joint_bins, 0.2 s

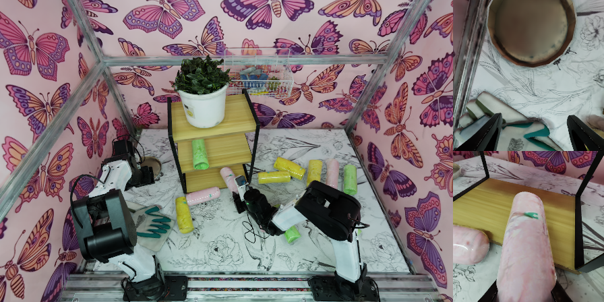R joints 51 118 44 47 21 5, 346 29 43, 80 42 -42, 49 -87 6, 41. L joints 17 93 66 -42 0 1, 349 415 107, 34 10 -93, 30 -95 0, 69. Camera -129 66 867, 64 1 -77, 0 -100 -1

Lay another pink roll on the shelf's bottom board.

122 142 141 131 120 126 0 128 128 128 128 128 128 202
